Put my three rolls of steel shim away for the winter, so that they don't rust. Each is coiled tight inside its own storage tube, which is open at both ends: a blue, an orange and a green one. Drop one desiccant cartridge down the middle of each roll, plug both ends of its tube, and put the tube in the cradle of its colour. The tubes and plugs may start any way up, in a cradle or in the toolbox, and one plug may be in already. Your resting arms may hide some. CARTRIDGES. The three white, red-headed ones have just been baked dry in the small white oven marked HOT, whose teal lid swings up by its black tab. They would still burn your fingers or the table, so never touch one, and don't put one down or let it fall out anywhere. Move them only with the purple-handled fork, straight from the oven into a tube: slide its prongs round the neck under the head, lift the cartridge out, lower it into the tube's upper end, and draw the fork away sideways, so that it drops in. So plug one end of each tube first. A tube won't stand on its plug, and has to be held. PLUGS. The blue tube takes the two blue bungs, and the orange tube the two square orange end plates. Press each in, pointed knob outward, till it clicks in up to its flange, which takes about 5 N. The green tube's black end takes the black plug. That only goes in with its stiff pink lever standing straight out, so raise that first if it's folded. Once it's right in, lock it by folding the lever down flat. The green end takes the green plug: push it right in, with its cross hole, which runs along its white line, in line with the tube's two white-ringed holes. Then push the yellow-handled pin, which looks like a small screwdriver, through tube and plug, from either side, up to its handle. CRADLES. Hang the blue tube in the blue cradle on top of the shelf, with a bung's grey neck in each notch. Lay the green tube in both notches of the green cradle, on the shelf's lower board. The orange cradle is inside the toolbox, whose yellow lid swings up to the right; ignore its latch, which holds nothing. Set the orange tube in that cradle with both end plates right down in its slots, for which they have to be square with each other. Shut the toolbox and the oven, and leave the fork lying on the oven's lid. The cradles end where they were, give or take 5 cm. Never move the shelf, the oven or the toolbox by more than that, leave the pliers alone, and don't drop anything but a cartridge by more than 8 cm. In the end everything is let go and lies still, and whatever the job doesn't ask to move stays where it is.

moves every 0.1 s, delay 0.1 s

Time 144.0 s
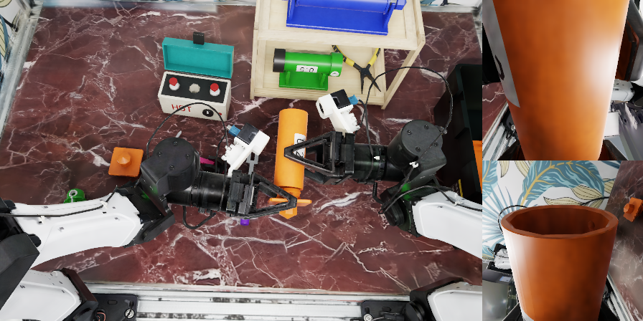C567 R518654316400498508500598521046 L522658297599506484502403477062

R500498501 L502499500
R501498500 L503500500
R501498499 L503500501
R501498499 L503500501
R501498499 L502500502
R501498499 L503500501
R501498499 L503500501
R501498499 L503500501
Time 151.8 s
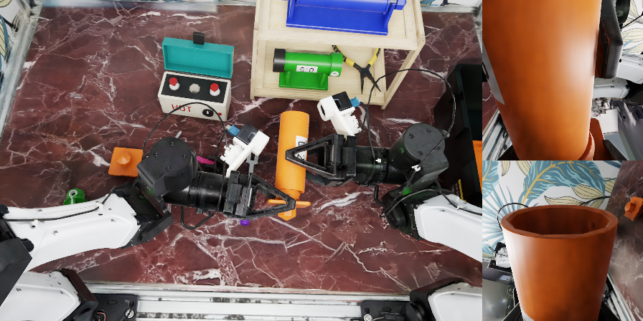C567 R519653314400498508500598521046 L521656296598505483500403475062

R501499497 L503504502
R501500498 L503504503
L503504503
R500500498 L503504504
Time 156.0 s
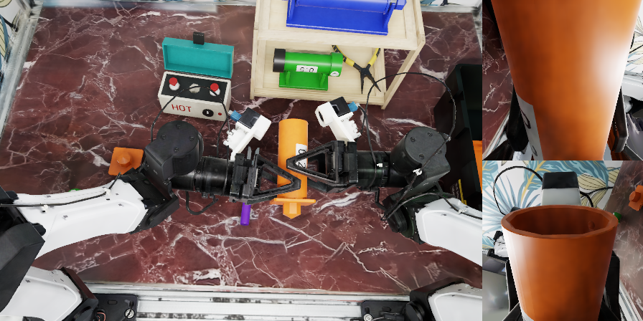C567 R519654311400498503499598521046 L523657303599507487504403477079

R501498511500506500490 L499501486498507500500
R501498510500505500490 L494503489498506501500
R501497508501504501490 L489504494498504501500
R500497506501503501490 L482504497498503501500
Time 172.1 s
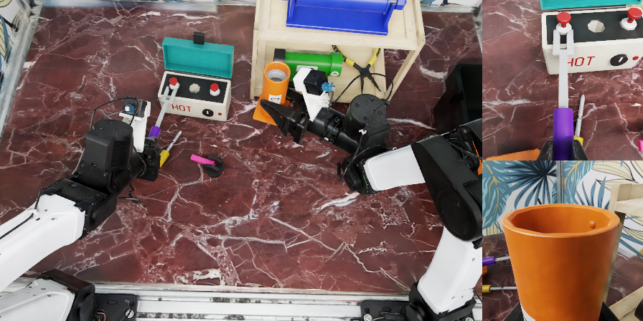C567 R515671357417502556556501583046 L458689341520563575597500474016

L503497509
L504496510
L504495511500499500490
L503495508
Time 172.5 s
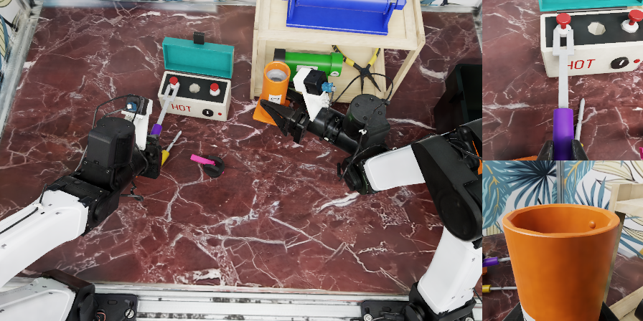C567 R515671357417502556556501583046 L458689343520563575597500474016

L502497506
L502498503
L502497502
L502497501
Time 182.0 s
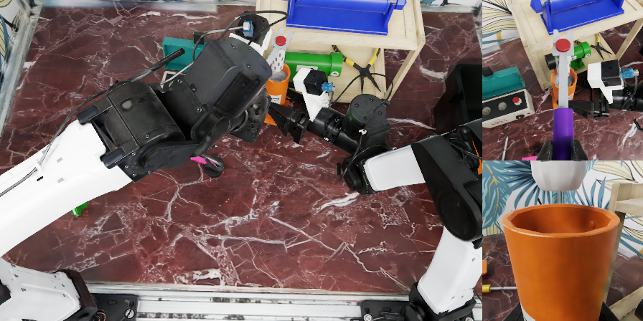C567 R515671357417502556556501583046 L505633333536564568588501453017

L500512501
L499509501
L499508500502500497490
L499509500502500497490
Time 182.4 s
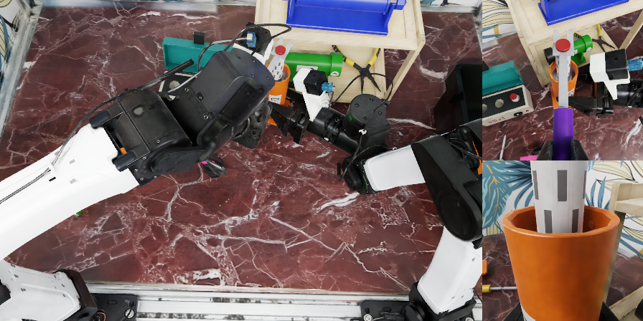C567 R515671357417502556556501583046 L506638333535565568588502453017

L499511500502500497490
L499512501502500497490
L499513501502500498490
L500507501502500497490
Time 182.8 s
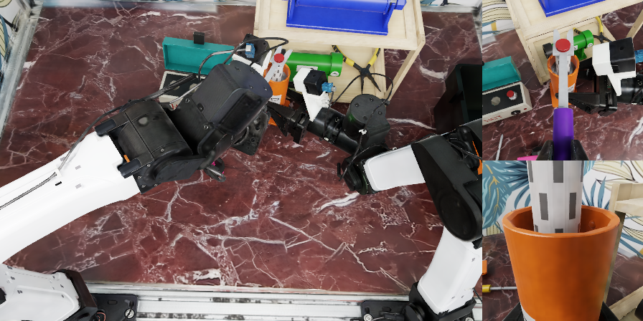C567 R515671357417502556556501583046 L506643333535565568588501453017

L500505501502500497490
L499505501502500497490
L499507501502500498490
L498508500
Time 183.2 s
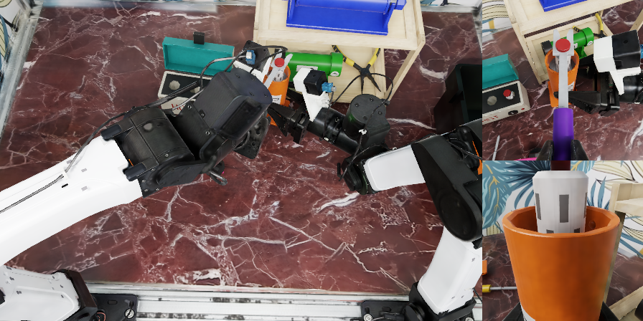C567 R515671357417502556556501583046 L506646333536564568588501453017

L498507501
L498507501
L498506500
L498502500502500498490
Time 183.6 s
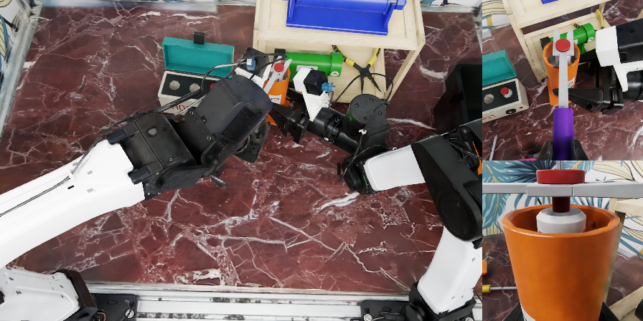C567 R515671357417502556556501583046 L506649333535565568588501453017

L498500500502500498490
L497498500502500498490
L497498500
L497499500
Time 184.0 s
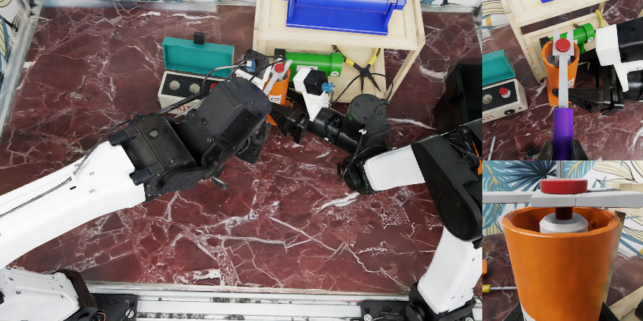C567 R515671357417502556556501583046 L506649333536564568588501453017

L497500500
L497499500
L498499501
hold
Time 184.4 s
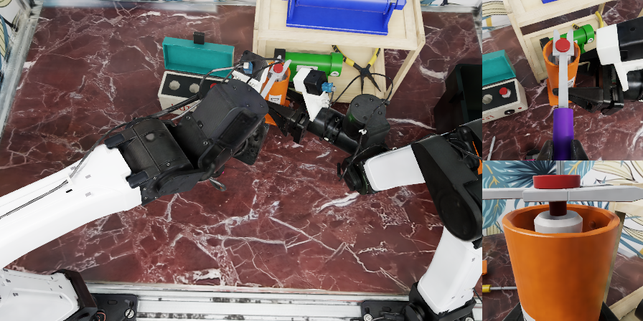C567 R515671357417502556556501583046 L506649333537563568588500453017

hold
hold
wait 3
L497501493
L493501486
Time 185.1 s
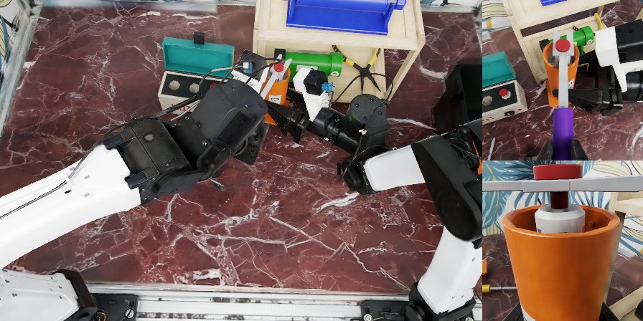C567 R515671357417502556556501583046 L506649333537563569588500452017

L489500481
L489499477
L489500476
L488504477
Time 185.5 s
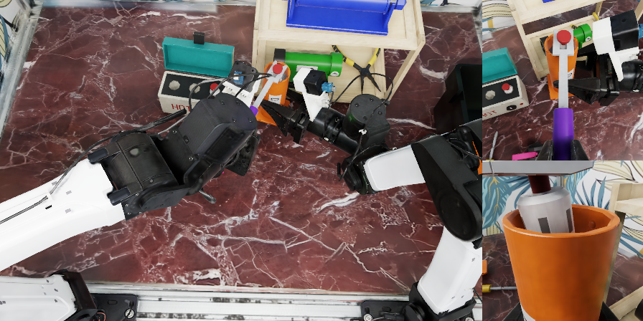C567 R515671357417502556556501583046 L503648327539561569587500451017

L487506478498498502490
L486506478498498502490
L484517475498498505490
L482528472497499508490
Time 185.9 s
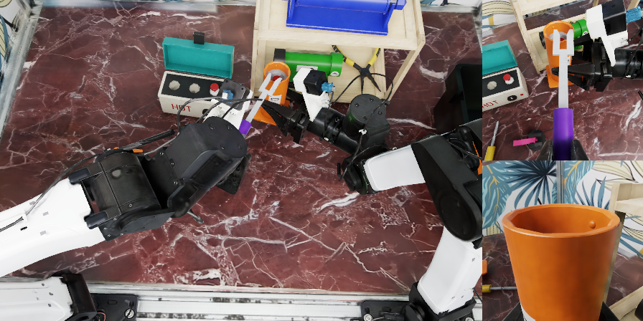C567 R515671357417502556556501583046 L500648321539560569587500451017

L482532475497499510490
L483537481498499512490
L484540485499498512490
L484544486500499514490
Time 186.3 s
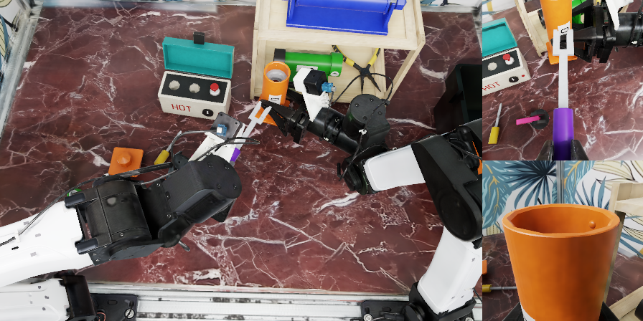C567 R515671357417502556556501583046 L495657313535564568586507449017

L489532491500499510490
L495529495502498506490
L501532498503498504490
L504542497503498505490
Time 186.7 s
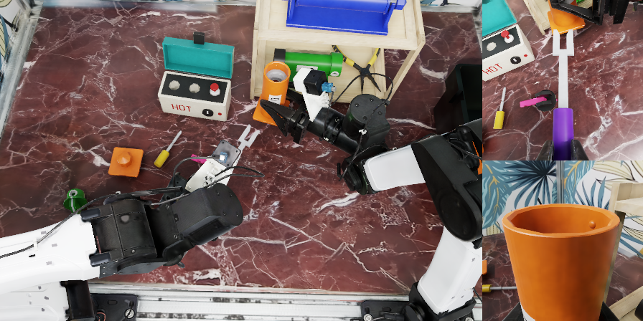C567 R515671357417502556556501583046 L492668310529568568584516448017

L504532499502498504490
L511528504502496497490
L518526508502493491490
L518526508501493491490
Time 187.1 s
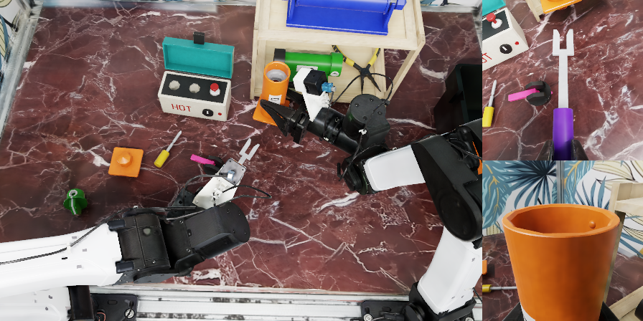C567 R515671357417502556556501583046 L493680309526567569584519449017

L515525507500494491490
L513518506501494490490
L511516505500494490490
L510518503500494491490
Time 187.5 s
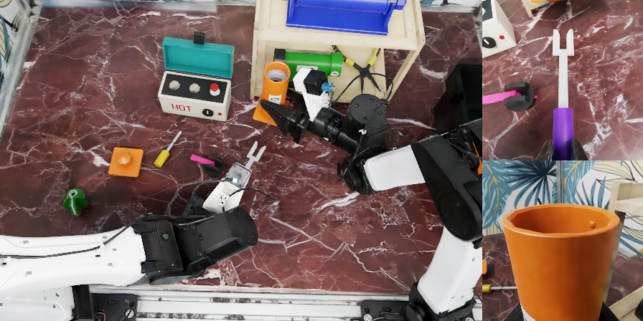C567 R515671357417502556556501583046 L497687310529565570587513453017

L506518502499494492490
L504518502499494493490
L503517501499495495490
L503517501499495496490
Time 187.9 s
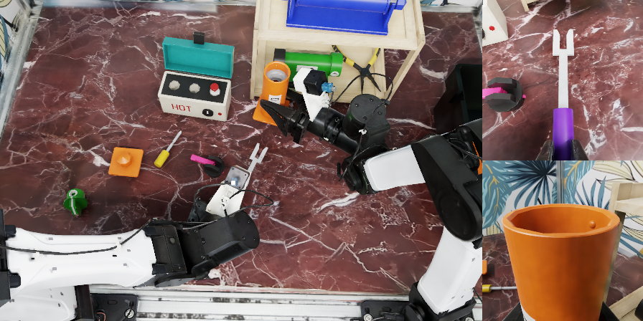C567 R515671357417502556556501583046 L499692311531564571590505456017

L501516501499496497490
L500516500499496498490
L499515500500497499490
L499515500
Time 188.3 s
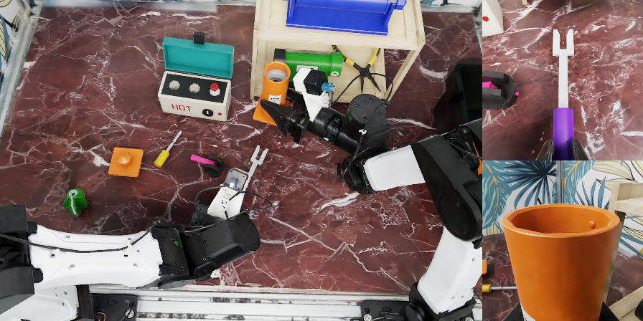C567 R515671357417502556556501583046 L500696311532563571591502458017

L498514500
L498514500
L498514500
L498515500
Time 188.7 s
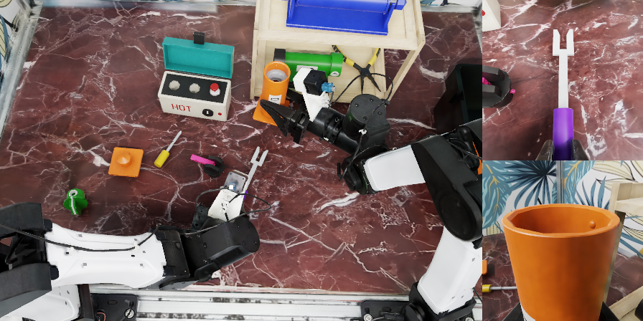C567 R515671357417502556556501583046 L500698311532562572591500459017

L497515500
L497515500
L496515500
L496515500
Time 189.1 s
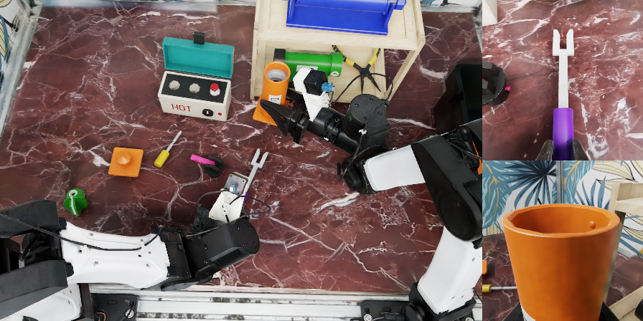C567 R515671357417502556556501583046 L501701311532562572591500459017

L496513500
L496510500
L496508500
L496508500499498502490
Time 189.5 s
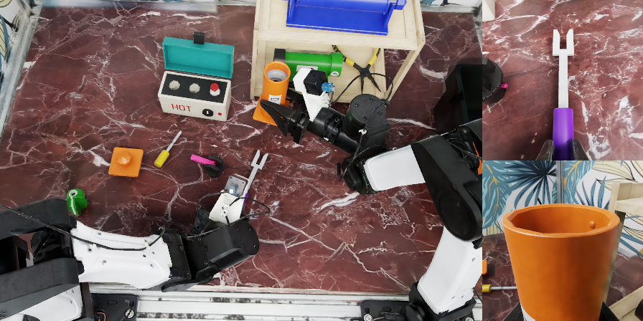C567 R515671357417502556556501583046 L501702311532562572591500459017

L495509500499498503490
L495509500499498503490
L495507500499498503490
L496504500
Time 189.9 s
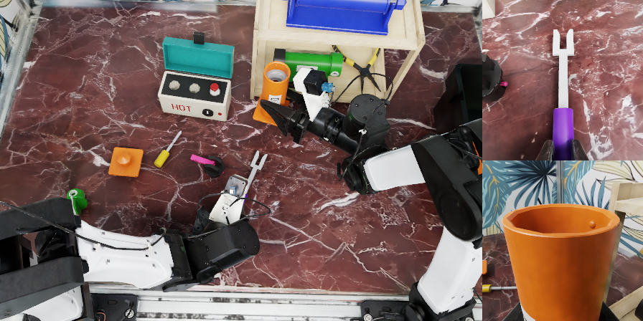C567 R515671357417502556556501583046 L500703311531562572591500460017

L497502500
L498502499
L499502499
hold
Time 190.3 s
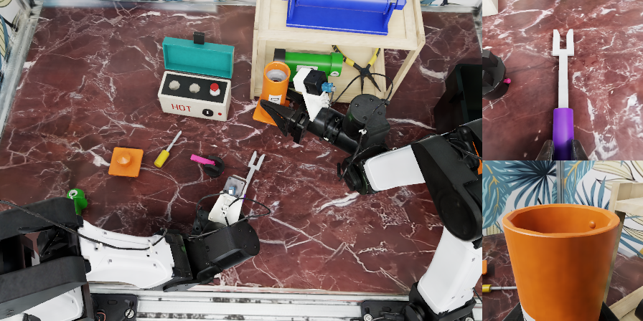C567 R515671357417502556556501583046 L500704311530563572592501461017

hold
hold
L501500500500501500518
L501500500500501500518
L501500500500501500515
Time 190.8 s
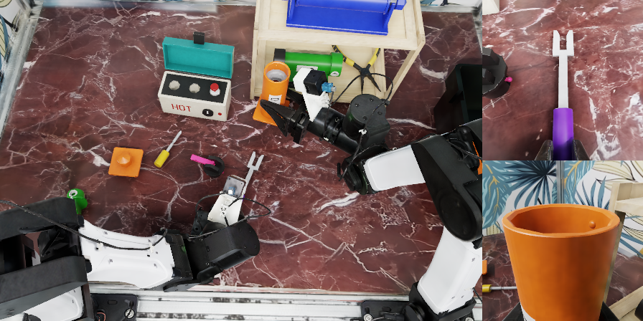C567 R515671357417502556556501583046 L499704311529563572592501461026

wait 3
L500497496
L500495493
L497489486
L494483482
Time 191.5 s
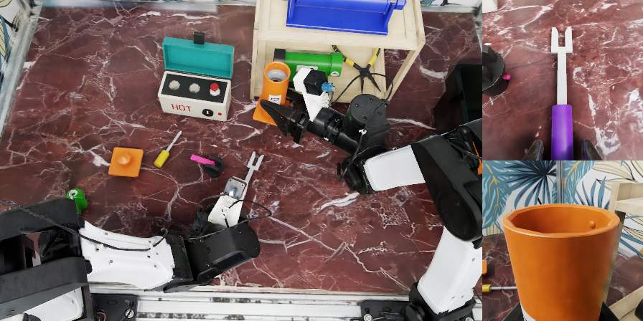C567 R515671357417502556556501583046 L499705310529564571592503460033

R496500496503505495490 L484473482498498499500
R493500491506511491490 L474470483496495500500
R492500489507513488490 L462475496492492503515
R495495492509515488490 L457481507489490506515
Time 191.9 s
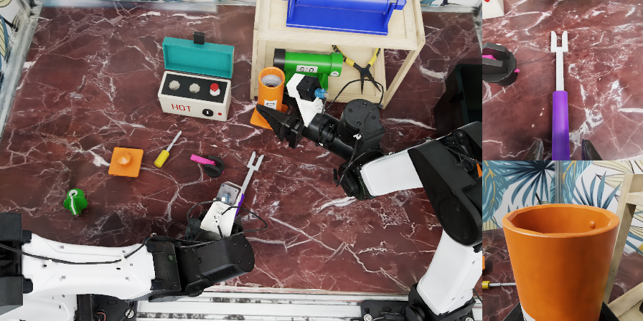C567 R512673354419506559559497581046 L496696305531564570591499460037

R500493499509516489490 L458488513486490508508
R503496501508516487490 L458489515483491509500
R503498499508516486490 L461488512482494508500
R503498499507514487490 L467487509483496507500
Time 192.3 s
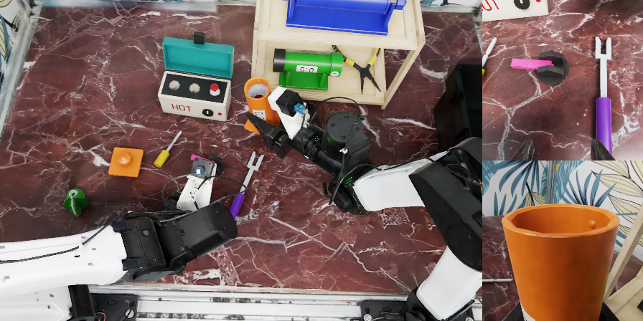C567 R509673351427510568566485574046 L484690311518573566596501472048

R503498498507514486490 L469487509482499507500
R504498498507514485490 L470487511480500507500
R504497498507513486490 L473488511482500506500
R504496497508513486490 L474491512481502506500
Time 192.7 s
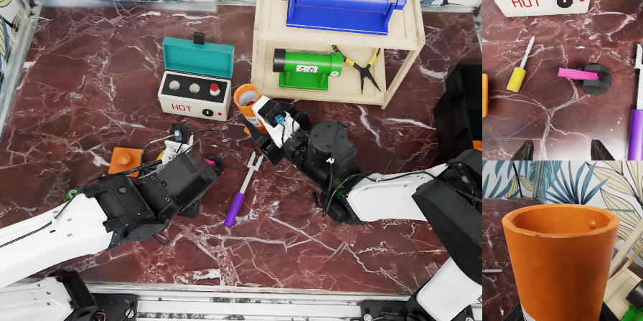C567 R507674348436516575570471565046 L474684319508582556598503481048

R504496497508513485490 L473496512479503506500
R504495497507512487490 L475497512481502505500
R504492497508512486490 L474499511481502503500
R503489497508513485490 L473502511479502502500
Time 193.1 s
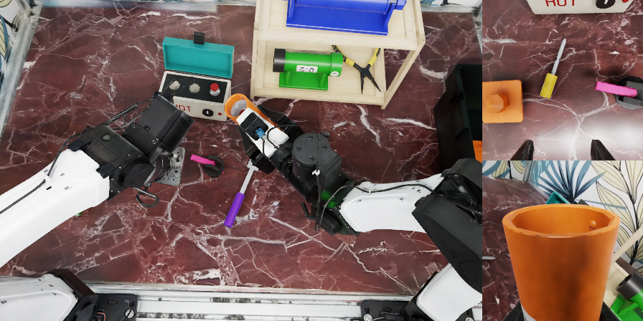C567 R506676345446521581570458558046 L465682327501591542598507484048

R502488498508511487490 L475502509481502501500
R503485502507509492490 L474504508481502500500
R505483507506507497490 L476506503482502498500
R504482508505505500490 L477506503483501498500
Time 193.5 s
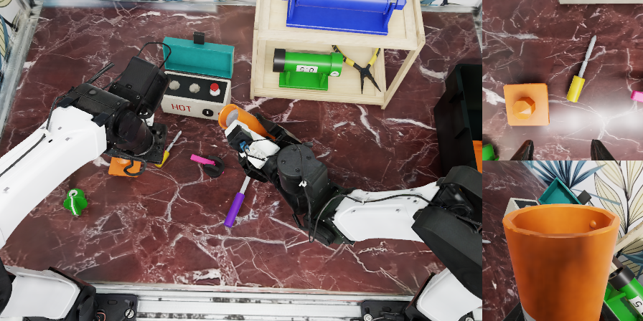C567 R506677343455525585567446551046 L456683333497597525599507485048

R501481507504503501490 L484504499487501498500
R500481506504502502490 L489502496489502497500
R499481506503502503490 L490501495491501496500
R499482505503502503490 L488502497491499496500
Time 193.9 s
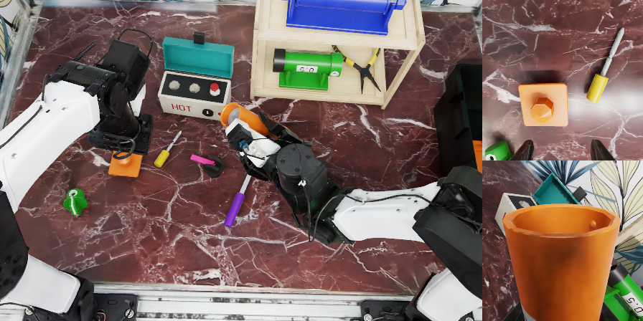C567 R507676344457525587567444549046 L449686335496599513599506485048

R500488504502501502490 L490502497492499496500
R501496501 L493501497493500497500
L494500497493500497500
R501503500 L494500497494500497500
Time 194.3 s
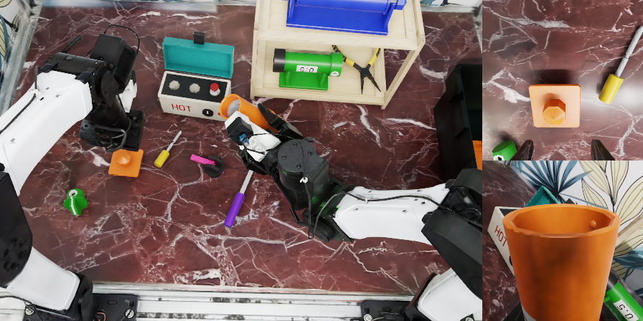C567 R506672345457521588569445547046 L445687337497600507599504487048

R501502500 L494500497494499497500
L495500496494499497500
L498499496495499497500
L500498496497500497500
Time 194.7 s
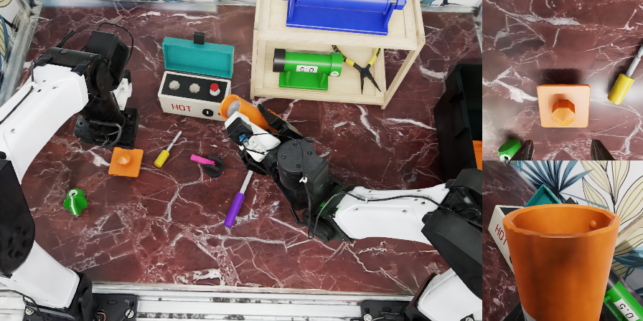C567 R506672345458522588569445547046 L443688337497600503599503487048

L501498496497500497500
L501497496498500497500
L501497496498499498500
L501497496498499498500
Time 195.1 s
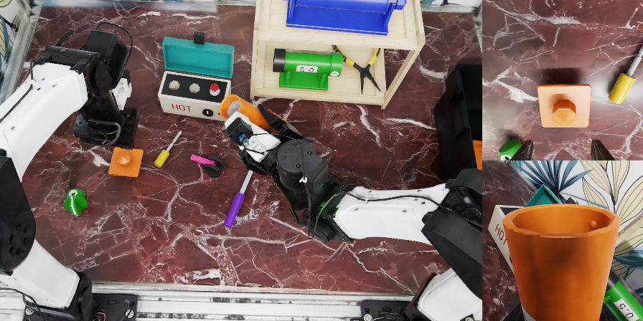C567 R506672345458522588569445547046 L443688337498600502599503487048

L501497497
L501498498
hold
hold
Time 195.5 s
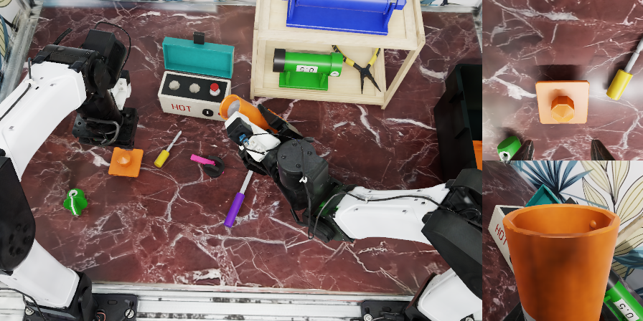C567 R506672345458522588569445547046 L443687336499600501599501487048

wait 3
L500511500
L499520499500499499500
L499527498
L499528498
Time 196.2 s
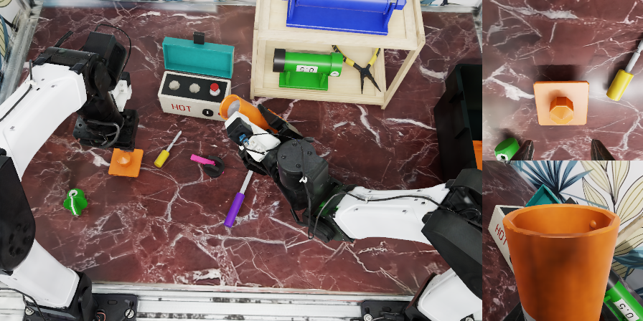C567 R506672345458522588569445547046 L443689336500600500599500488048

L500521500
L501518501
L501517501
L500518499
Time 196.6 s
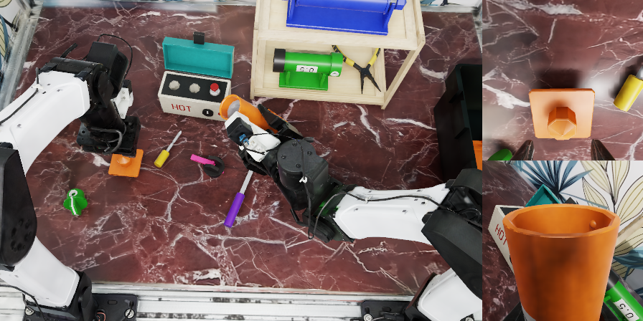C567 R506672345458522588569445547046 L443694336500600500599500488048

L500518498
L500515498
L500515498
L500515498
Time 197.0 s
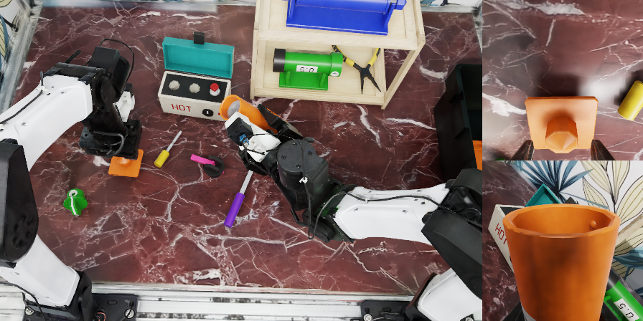C567 R506673345458522588569445547046 L443697336500600500599500488048

L500514497
L500512497
L500509497
L500508496
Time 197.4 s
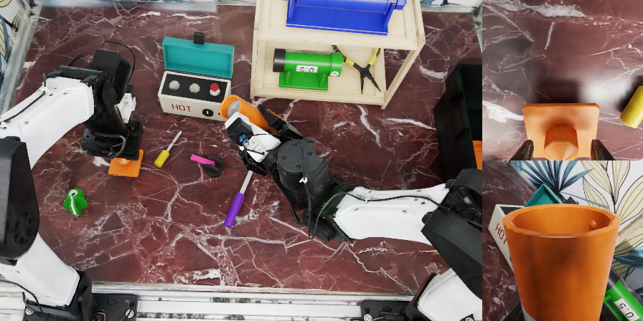C567 R506673345458522588569445547046 L443699336500600501599500488048

L500508496
L500508495
L500507496
L500504498499500500460
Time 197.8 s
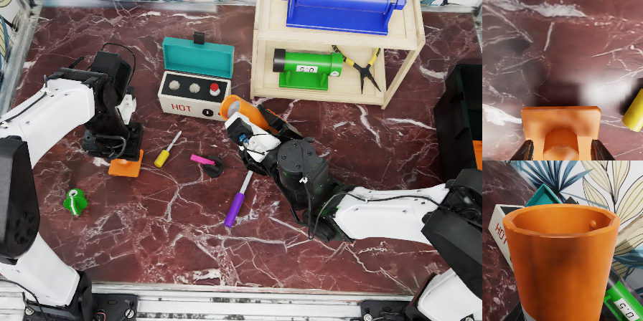C567 R506673345458522588569445547046 L443700336500600500599500488048

L500502500500500500460
L500500500500500500473
L500500500500500500475
L500500499500500500475
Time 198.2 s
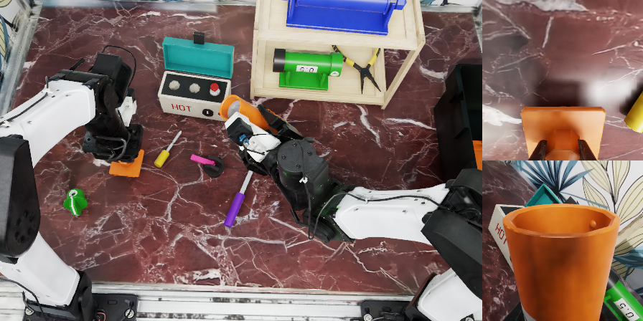C567 R506673345458522588569445547046 L443701335500600500599500488026

L500500499500500500475
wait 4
R501501501500501499490 L500494499
R503502502501503497490 L500488499
R503502501500502498490 L501479500
R503502502500502498490 L503469501
R503502502 L513458502502496496490
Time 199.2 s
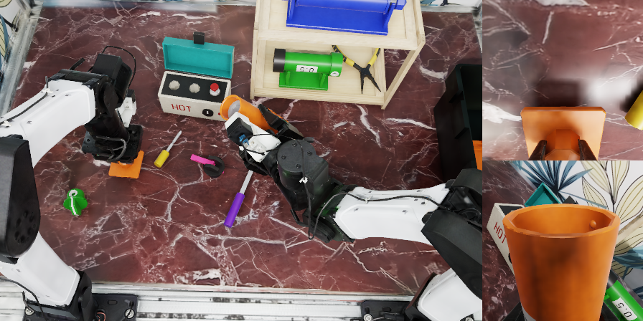C567 R507673345458522588568444546046 L443700334500600498599500488026

R502502501 L522451504503493492490
R502502501 L522457501503493492490
R502502501 L530461499502491489490
R502502501 L535464496501488487490
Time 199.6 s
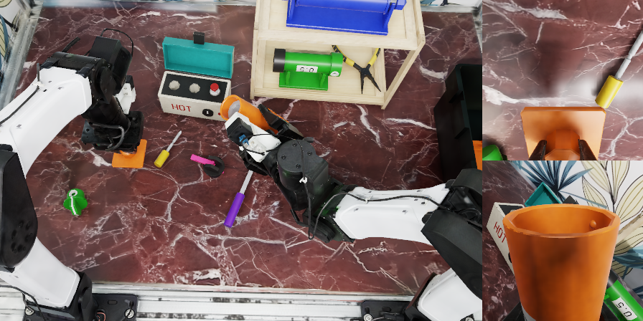C567 R507673345458522588568443546046 L447691336505600500600495494026

L535466498501488487490
L537462500502487486490
L539459502502485485490
L536460502502486485490
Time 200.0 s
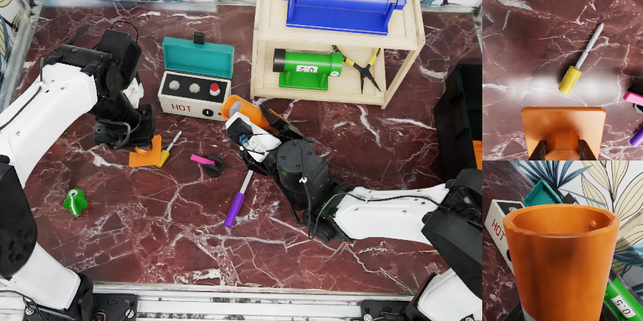C567 R507673345460523589568443546046 L457684334516599499599484506026

L537457503502486484490
L536454504501486483490
L535454504501487484490
L535452505501488484490
